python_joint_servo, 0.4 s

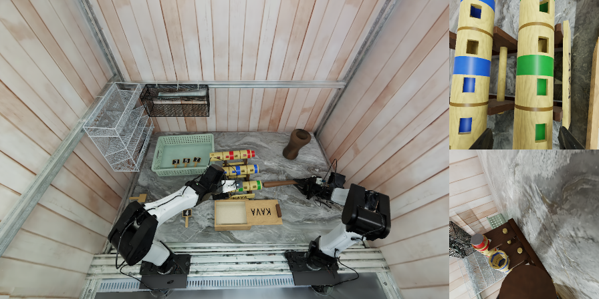R joints -26 96 36 4 -59 57, 341 -311 70, 63 65 -42, -52 -4 -85, 22. L joints -38 86 52 -14 5 49, 301 44 118, 46 -49 -74, -88 -12 -46, 58. Camera -118 62 904, 63 -1 -77, -2 -100 0
right.servo_j([-0.459, 1.676, 0.624, 0.065, -1.036, 0.992])
right.gripper.move(0.022)
left.servo_j([-0.669, 1.499, 0.899, -0.236, 0.091, 0.862])
left.gripper.move(0.058)

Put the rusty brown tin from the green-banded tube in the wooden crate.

right.servo_j([-0.459, 1.676, 0.624, 0.068, -1.036, 0.992])
right.gripper.move(0.010)
left.servo_j([-0.466, 1.436, 0.905, -0.457, 0.273, 1.016])
